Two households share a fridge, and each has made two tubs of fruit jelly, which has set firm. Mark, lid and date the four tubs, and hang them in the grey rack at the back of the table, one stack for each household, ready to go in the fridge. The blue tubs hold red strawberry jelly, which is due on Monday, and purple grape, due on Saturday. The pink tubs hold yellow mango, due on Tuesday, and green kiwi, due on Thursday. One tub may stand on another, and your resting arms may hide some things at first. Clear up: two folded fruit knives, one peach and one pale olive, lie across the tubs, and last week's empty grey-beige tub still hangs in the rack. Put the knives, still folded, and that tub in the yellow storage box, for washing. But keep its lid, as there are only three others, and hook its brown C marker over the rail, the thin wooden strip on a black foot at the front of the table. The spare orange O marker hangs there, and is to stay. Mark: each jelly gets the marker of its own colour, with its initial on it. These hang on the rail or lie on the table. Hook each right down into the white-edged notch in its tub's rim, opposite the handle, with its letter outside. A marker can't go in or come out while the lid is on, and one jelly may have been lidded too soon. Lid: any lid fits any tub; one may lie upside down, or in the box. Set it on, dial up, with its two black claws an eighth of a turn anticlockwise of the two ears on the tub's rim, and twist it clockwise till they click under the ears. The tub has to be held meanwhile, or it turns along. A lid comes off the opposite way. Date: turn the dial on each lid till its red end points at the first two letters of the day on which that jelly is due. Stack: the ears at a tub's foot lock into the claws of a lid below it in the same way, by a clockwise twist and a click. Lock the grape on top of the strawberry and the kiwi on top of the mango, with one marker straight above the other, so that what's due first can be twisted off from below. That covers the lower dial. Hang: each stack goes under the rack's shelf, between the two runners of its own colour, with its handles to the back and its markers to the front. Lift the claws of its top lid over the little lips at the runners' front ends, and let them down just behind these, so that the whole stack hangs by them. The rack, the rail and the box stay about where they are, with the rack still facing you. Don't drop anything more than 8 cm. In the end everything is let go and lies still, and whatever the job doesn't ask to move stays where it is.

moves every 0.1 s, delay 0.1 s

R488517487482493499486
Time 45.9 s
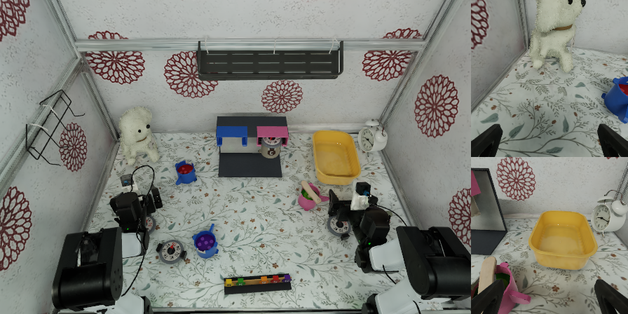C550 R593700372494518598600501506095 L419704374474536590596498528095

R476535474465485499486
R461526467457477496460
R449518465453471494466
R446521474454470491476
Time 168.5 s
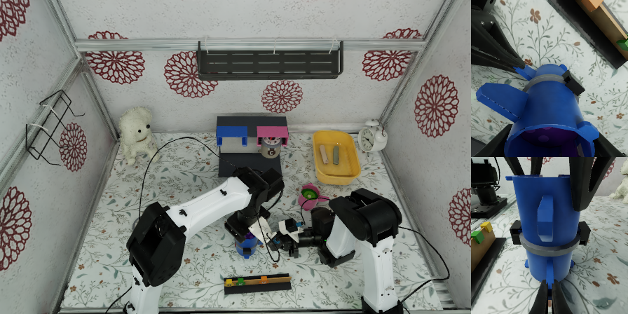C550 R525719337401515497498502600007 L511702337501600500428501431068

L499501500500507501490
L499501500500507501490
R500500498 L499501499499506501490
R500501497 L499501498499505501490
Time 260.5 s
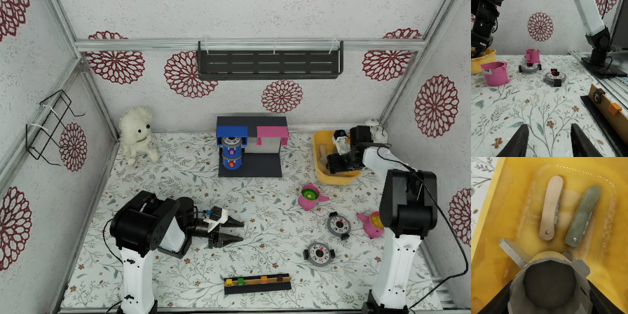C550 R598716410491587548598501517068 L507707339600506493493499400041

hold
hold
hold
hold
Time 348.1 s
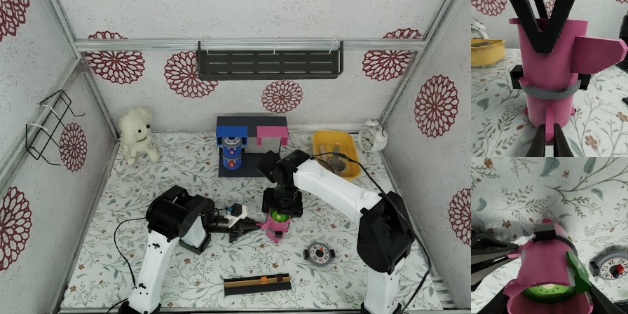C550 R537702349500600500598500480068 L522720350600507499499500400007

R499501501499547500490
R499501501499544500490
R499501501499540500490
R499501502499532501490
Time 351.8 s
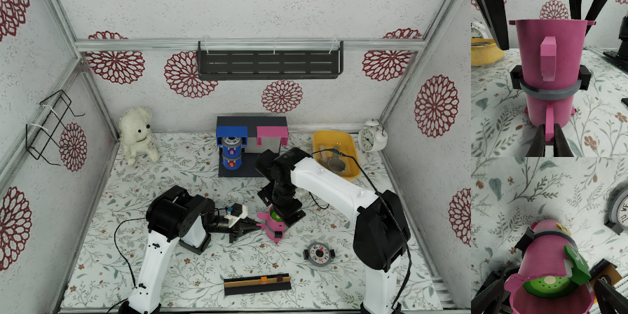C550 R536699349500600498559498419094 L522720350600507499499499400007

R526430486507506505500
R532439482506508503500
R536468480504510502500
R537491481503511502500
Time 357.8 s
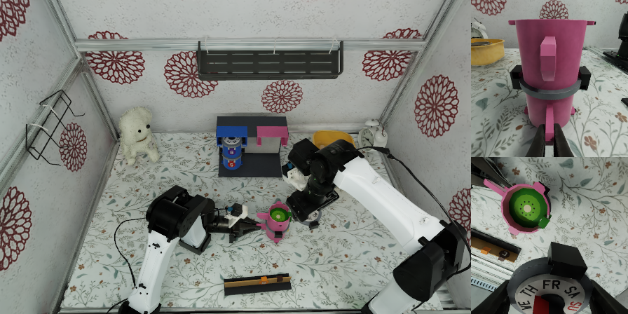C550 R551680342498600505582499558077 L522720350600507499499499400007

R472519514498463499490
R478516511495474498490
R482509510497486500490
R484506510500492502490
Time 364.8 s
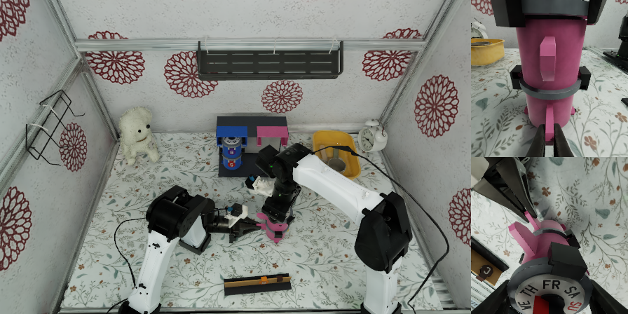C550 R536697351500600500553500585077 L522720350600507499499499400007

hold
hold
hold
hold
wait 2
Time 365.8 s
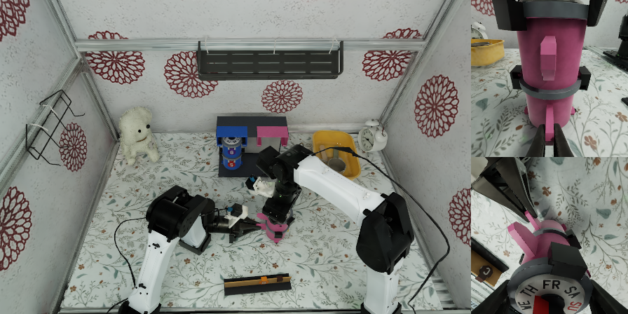C550 R536697351500600500554500584077 L522720350600507499499499400007

R500503500499536500490
R500503499499544500490
R500502499499548500490
R499502499499549500490
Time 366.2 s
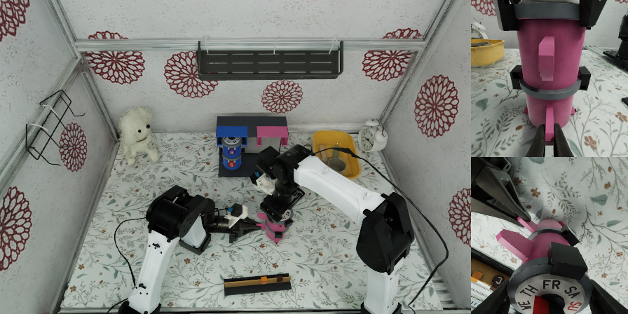C550 R536697350500600500575500566077 L522720350600507499499499400007

R499501499499545500490
R499501499499541500490
R498501499499532500490
R498501499499526501490
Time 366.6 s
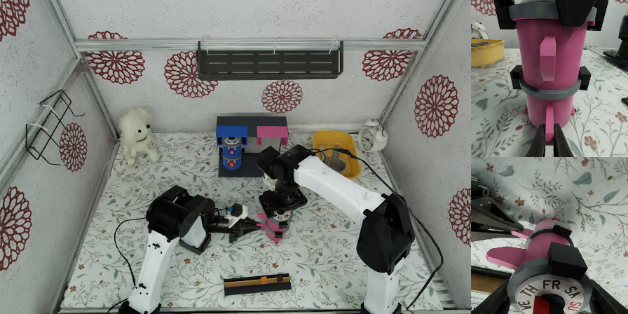C550 R537697350500600500594500533077 L522720350600507499499499400007

R498501499499518501490
R497501500499512500490
R497501499499508500490
R497501499499506500490
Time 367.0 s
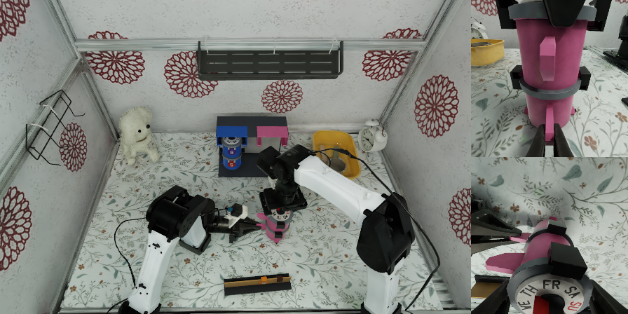C550 R537697350500600500598500518077 L522720350600507499499499400007

R497501500500505500490
R497501500500505500490
R497501500500504500490
R498501500500504500490
R498501501500505500490
R498501501500504500490
R499501501500504501490
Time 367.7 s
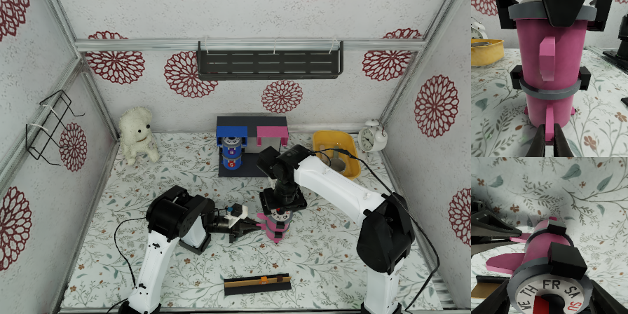C550 R537697349500600500599500517077 L522720350600507499499499400007

R499500501500503501490
hold
hold
hold
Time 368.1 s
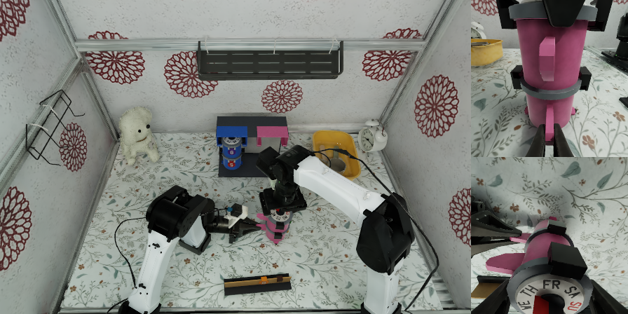C550 R536697349500600500599500515077 L522720350600507498498499400007

hold
R500501501500501500514 L501500501501499500536
R500501501500501500514 L501500501501499500536
R500500502500497500513 L501500500501500500525
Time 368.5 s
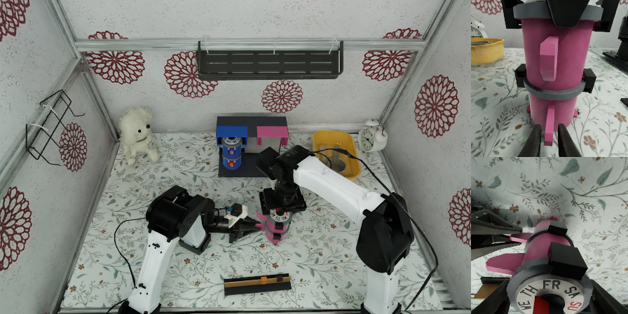C550 R536698349500600499600500509083 L522720350600507499500497400028

R501497501501493500500
R501494500501492500500 L500499498503502499500
R501494500501492500500 L500499498503502499500
R501495500501492500500 L500499498503502499500
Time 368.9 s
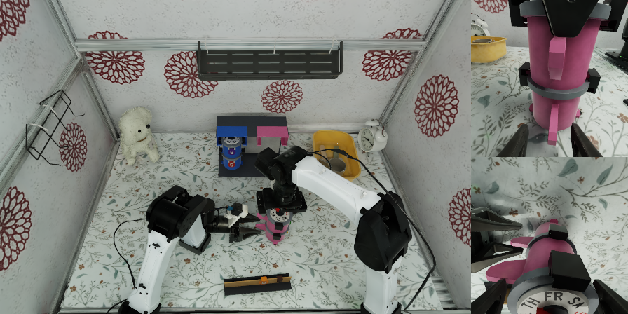C550 R536699350500600499600500507090 L522720351600507501501497400041

R501495500501493500500 L500499498
R503482499501494499500 L487494498504502499500
R504470498500495498500 L474490498506503498500
R505455500512489502500 L470491498504502499500
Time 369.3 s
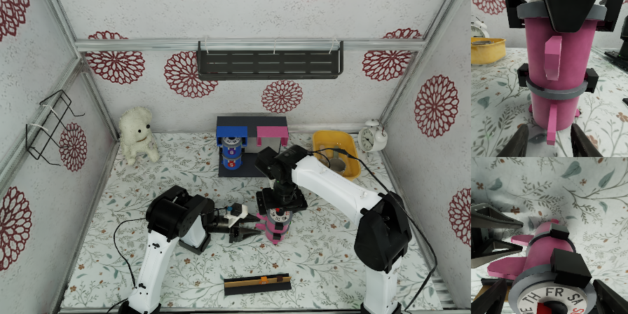C550 R535696350500600500599500513090 L521720351600507500500498400041

R507449499523483505500 L473489499504501499500
R519450488534474509500 L484487497504502499500
R524447483543468514500 L489489496503503499500
R527458481546464520500 L486484492501503499500
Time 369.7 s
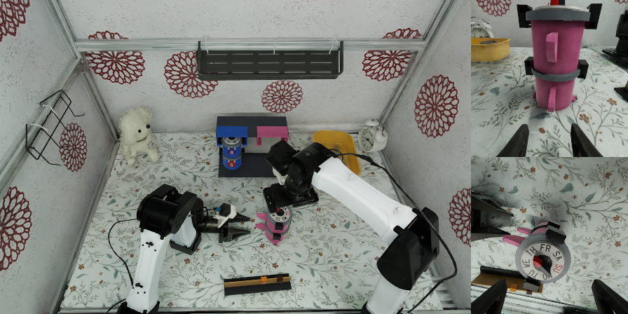C550 R541683347492598518596503529090 L513720351600507501501500400041

R525467486547462524500 L481477488499502500500
R521482493547459526500 L472467480
R514490495549455527500 L466462475
R504497501551451528500 L474468476502502499500
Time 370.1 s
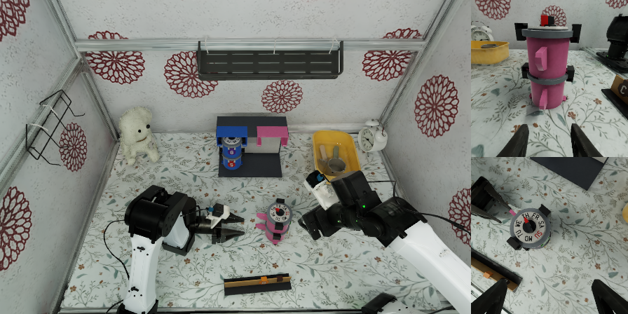C550 R557677338462579548582505558090 L507713347600507501501500400041

R498499505554449528500 L486475479502502499500
R488507513552447529500 L502491486499502500500
R482516517550447529500 L510500493496502501500
R470521517542450529500 L510502496496501501500
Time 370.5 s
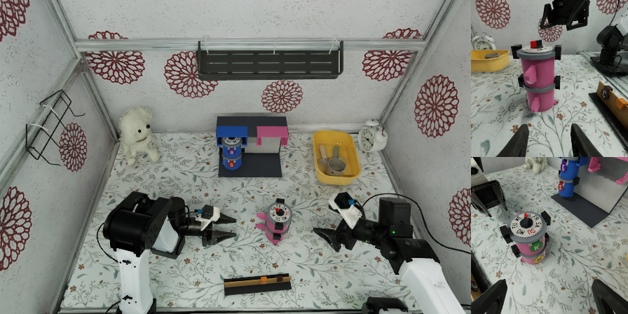C550 R564688342427545552558500581090 L502706342600506500500503400041

R465521514536455529500 L506502500496500501500
R464513510524467525500 L502502503497498500500
R463515506511474522500 L500502504497498500500
R467518500500481516500 L500501504497498500500
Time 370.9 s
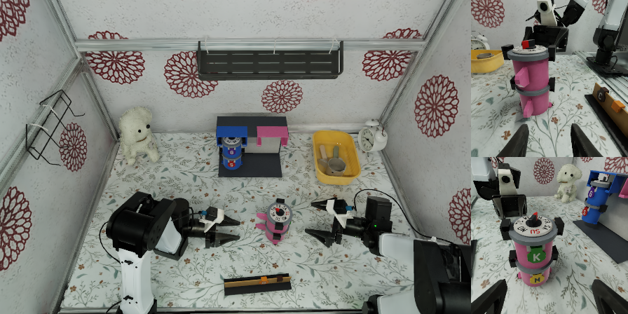C550 R557699349407519532532495595090 L505707341600506498498501400041

R473517496495488511500 L500499504
R483503494498493507500 L500498503
R492488494503496505500 L500498502
R495487494504497503500 L500499502
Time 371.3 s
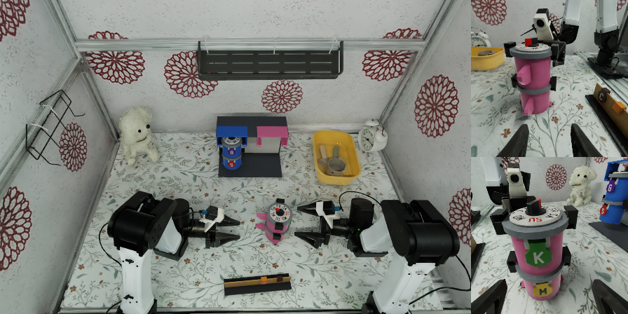C550 R550707350403511522523504597090 L505707341600506499499498400041

R495493492501496503500
R495496490500496502500
R495497490500496502500
R496499491499497502500
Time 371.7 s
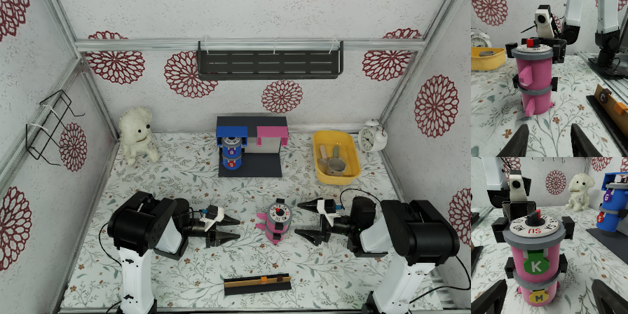C550 R550705350403509522522501597090 L505707341600506500500499400041

R498499494
R499500497
hold
R500502500
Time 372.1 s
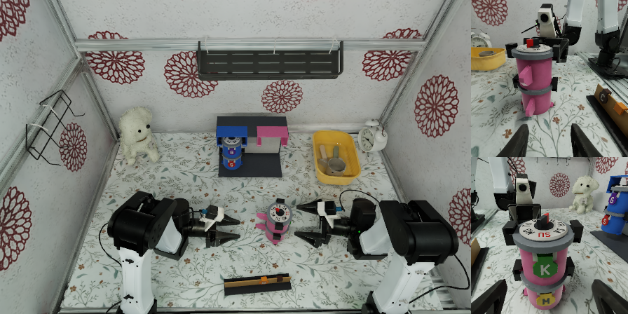C550 R549704348402508520520501598090 L505707341600506500500499400041

R500502500
hold
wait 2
R492504500499508500500
R484506499498516500500
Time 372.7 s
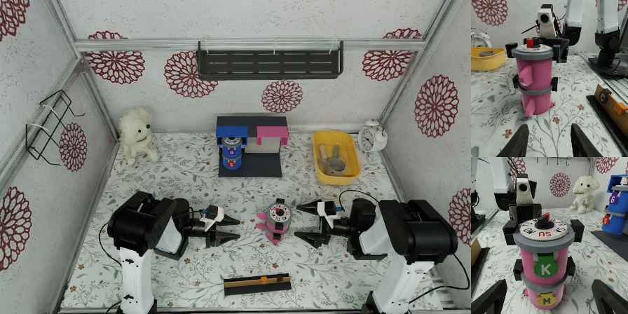C550 R549704348402508520520502598090 L505707342600506500500499400041

R476506504499515500500
R476498516503511500500
R480489526508509501500
R482488525508507501500
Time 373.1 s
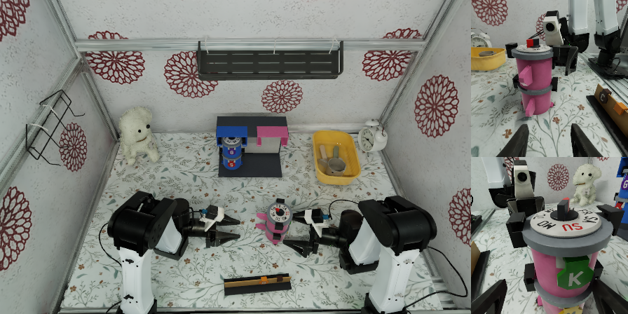C550 R540709344404511524525508596090 L505707342600506500500499400041

R487491517506506500500
R491494512504505500500
R497495510503504500500
R500495510503504500500
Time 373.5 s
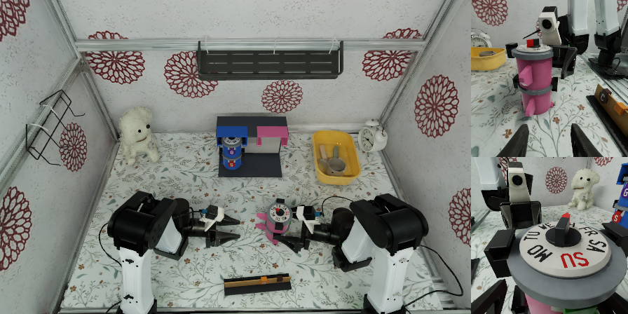C550 R536708346404510526526504596090 L505707342600506500500499400041

R501495510503504500500
R501495509503504500500
R501495509503503501500
R501495509503503501500
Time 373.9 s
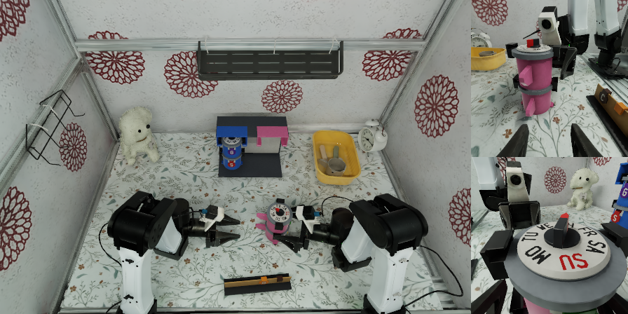C550 R536708347404510527527504596090 L505707342600506500500499400041

R501495507503503501500
R501497505
R501499503
hold
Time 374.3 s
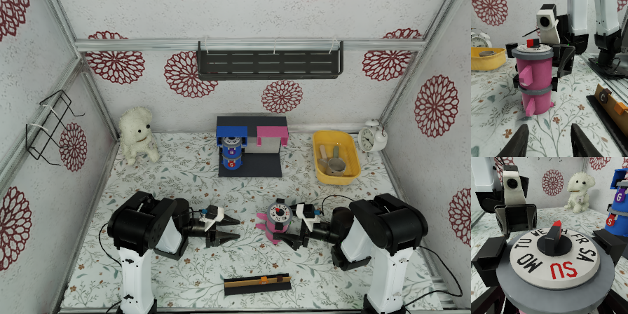C550 R536706348405508529529502596090 L505707342600506500500499400041

hold
hold
hold
hold
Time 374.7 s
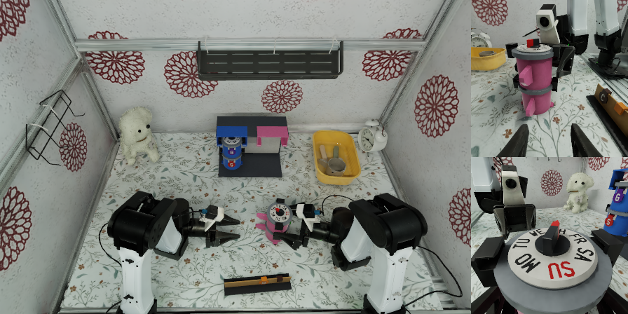C550 R536706349405508529530502595090 L505707342600506500500499400041

R500500500500499500460
R500500500500500500460
R500500500500500500460
R500500499500500499460
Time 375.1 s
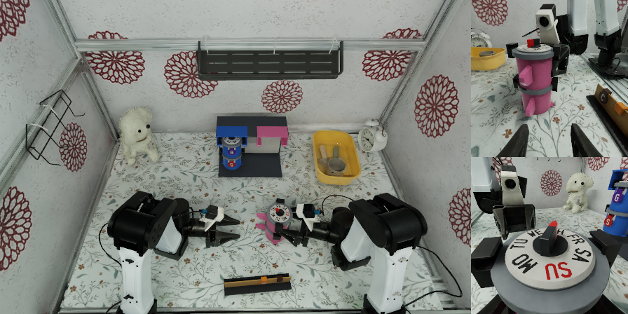C550 R536706349405508530530502595067 L505707342600506500500499400041

R500500499500500499460
R500500499499500499460
R503495504495509498490
R506490509490518496490
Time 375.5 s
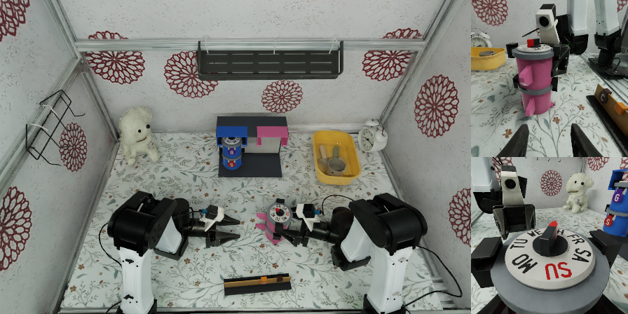C550 R536706349405508530530502595068 L505707342600506500500499400041

R509479519494532496490
R511469530500543498490
R511465540506549500490
R513463548509553502490
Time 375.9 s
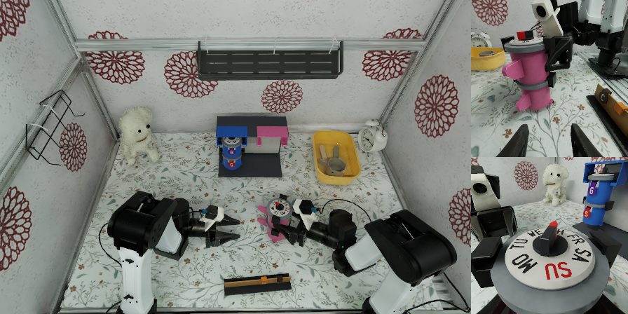C550 R536703352417517553554506584068 L505707342600506500500499400041

R517475550509555501490
R518482551509556500490
R519480550511557501490
R520481547511557501490
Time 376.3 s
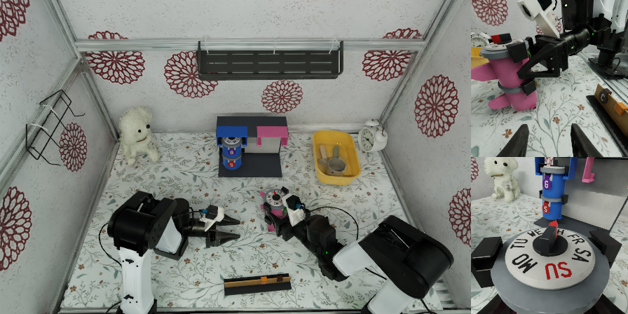C550 R535705361449524583585498553068 L505707342600506500500499400041

R521479546511556501490
R522481546510555501490
R520479553510549503490
R518478557510543504490
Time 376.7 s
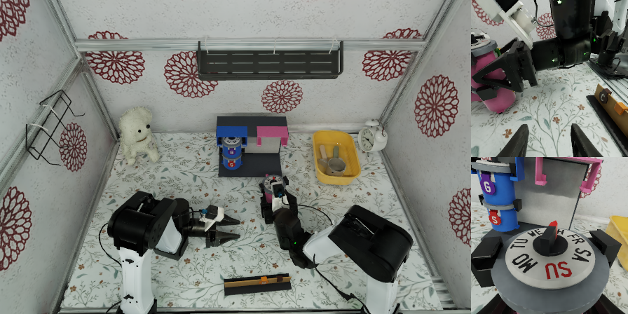C550 R535705375494520598599489508068 L505707342600506500500499400041

R511477552509526506490
R506477547508513507490
R506473533508506508490
R500469525509503509490
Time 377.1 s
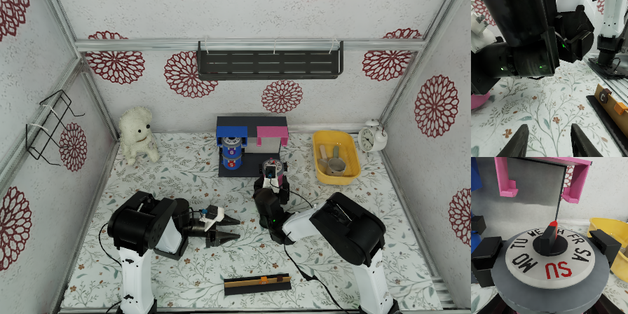C550 R536704390517517597598489484068 L505707342600506500500499400041

R493466517510501509490
R489464514511500510490
R492468511510500509490
R494473509509500508490
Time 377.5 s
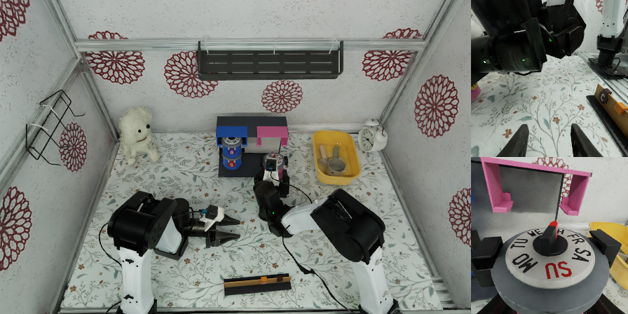C550 R536701394518515597598491483068 L505707342600506500500499400041

R496476507509501507490
R496476507509501507490
R497476507509501508490
R497474507509501508490
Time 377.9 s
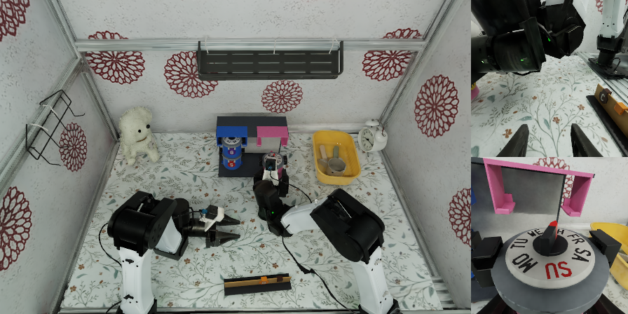C550 R535701395518516597598491483068 L505707342600506500500499400041

R497474506509501508490
R498478505508501507490
R500483503506501505490
R501489501504501504490
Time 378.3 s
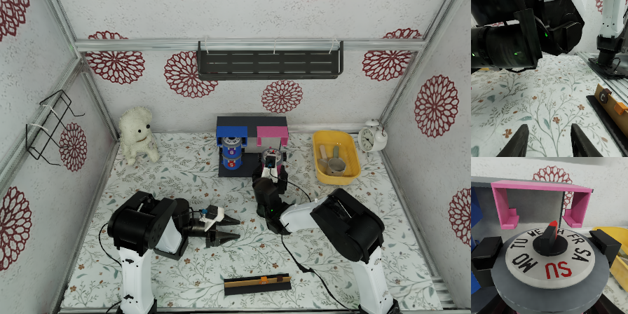C550 R534697396517512598599496483068 L505707342600506500500499400041

R502493500502501502490
R502495500
R502496500
R502496500
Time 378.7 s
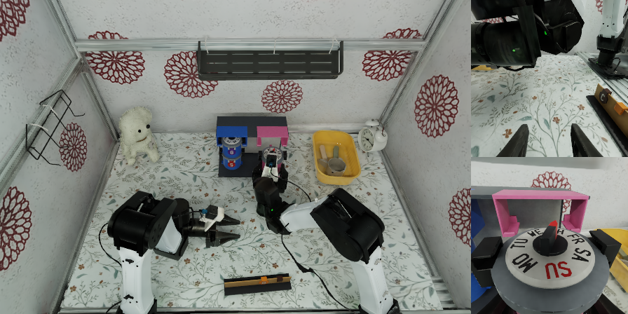C550 R534696397517510598599499483068 L505707342600506500500499400041

R501497500
R500497499
R500497499
R500497499
R500497499
R499497499
R499497499
R500498500
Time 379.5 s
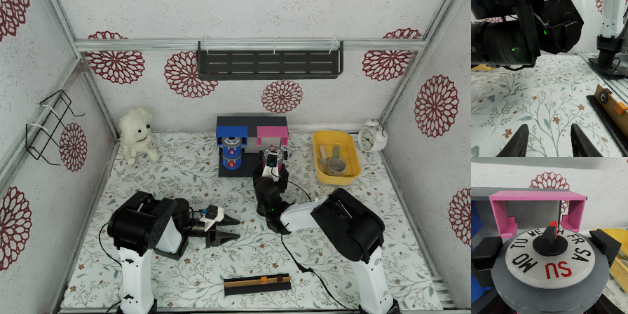C550 R535695397518510598598499482068 L505707342600506500500499400041

hold
hold
R499502500
hold
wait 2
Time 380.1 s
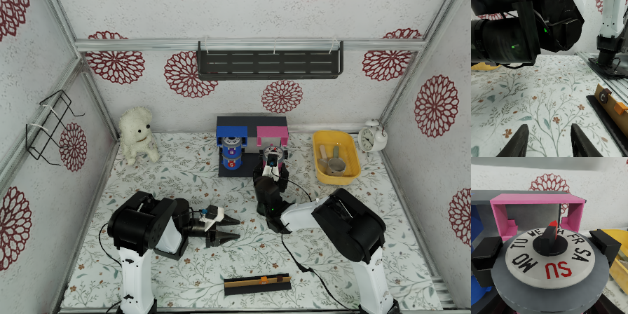C550 R535695397518510598598499482068 L505707342600506500500499400041

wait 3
R500500502
R500500504500499500490
R500500506
R501501508
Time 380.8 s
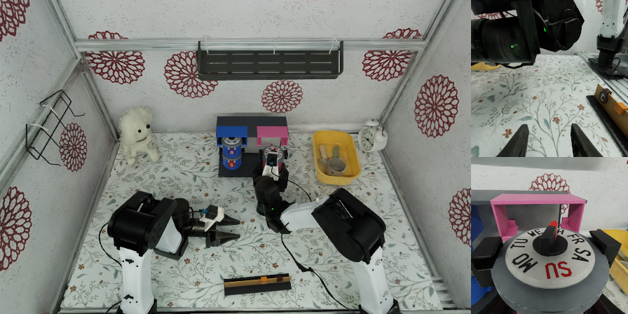C550 R534694397518510598598499482068 L505707342600506500500499400041

R501502508
R500504508
R499507506499497499490
R498508504499497498490
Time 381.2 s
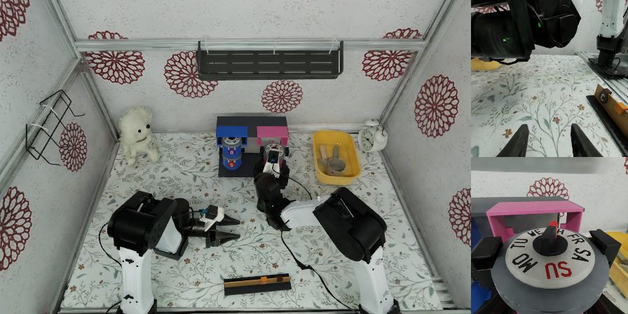C550 R535692399519508598598501481068 L505707342600506500500499400041

R498509503498497498490
R498509503498498498490
R498509502499498498490
R499509502499498498490
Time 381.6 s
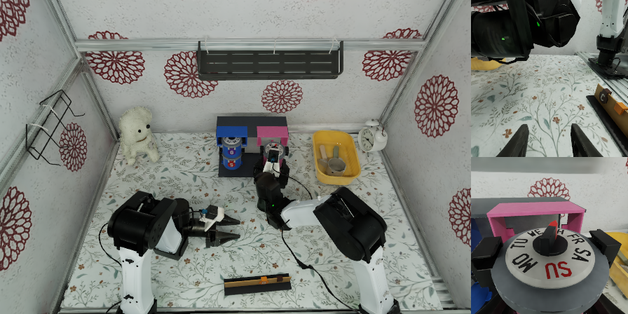C550 R535692399518509598598501482068 L505707342600506500500499400041

R499509502
R499509502
R500508501
R500507500
